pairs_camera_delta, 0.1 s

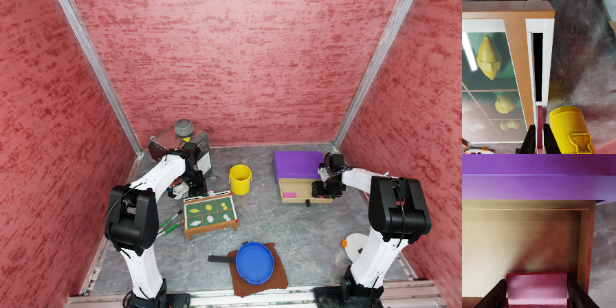R 406 181 897, 2 47 88, 100 -3 -1, 55. L -110 163 811, 30 62 72, -20 -70 68, 6. Camera 803, -2 -70 -71

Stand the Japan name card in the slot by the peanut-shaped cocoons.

R: position x=-4 y=-9 z=-23 rotation rx=-2.4 ry=-0.1 rz=+0.2 grip=-10 | L: position x=+2 y=+0 z=+2 rotation rx=-0.3 ry=-0.5 rz=+0.3 grip=+12
